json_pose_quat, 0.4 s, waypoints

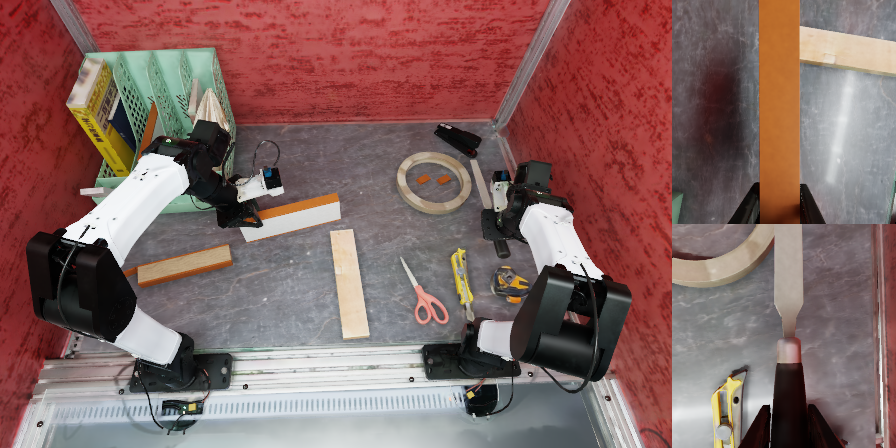R 272 -400 116, 39 -16 -91, -5 -99 15, 22. L 278 143 179, 6 -47 -88, -98 -21 5, 22. Camera -164 -1 848, 53 -3 -85, -4 -100 1
{"right": {"position": [0.272, -0.400, 0.116], "rotation": [0.078, 0.977, -0.010, 0.199], "gripper": 0.022}, "left": {"position": [0.278, 0.143, 0.179], "rotation": [0.171, 0.759, -0.604, 0.172], "gripper": 0.022}}

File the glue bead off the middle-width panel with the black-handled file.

{"right": {"position": [0.307, -0.464, 0.129], "rotation": [0.064, 0.966, 0.021, 0.251], "gripper": 0.000}, "left": {"position": [0.273, 0.191, 0.197], "rotation": [0.135, 0.831, -0.502, 0.200], "gripper": 0.000}}
